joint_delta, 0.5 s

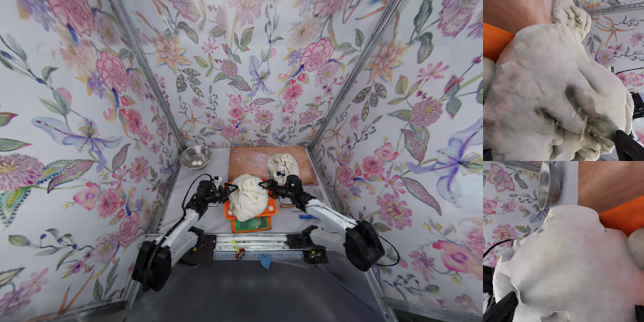R joints 26 65 31 6 -36 62, 253 -69 172, 39 84 -37, 2 -41 -91, 93. L joints -18 54 23 4 43 -66, 231 106 173, 41 -85 -32, 4 -34 94, 93. Camera -127 59 893, 63 0 -78, 0 -100 0

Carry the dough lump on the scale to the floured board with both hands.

R510485530502466493500 L493488534512521513499
